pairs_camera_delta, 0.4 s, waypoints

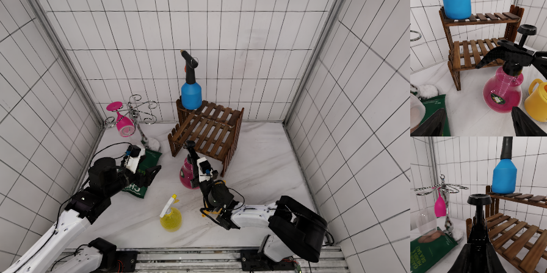R -35 95 761, -40 -79 47, 91 -31 27, 19. L -208 100 743, 56 -36 74, 80 45 -39, 76. Camera 887, 0 -65 -76

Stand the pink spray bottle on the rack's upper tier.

R: position x=-2 y=-20 z=-23 rotation rx=-5.5 ry=+3.9 rz=+1.1 grip=-17 | L: position x=+5 y=+99 z=-25 rotation rx=-6.0 ry=+4.1 rz=+10.0 grip=-9
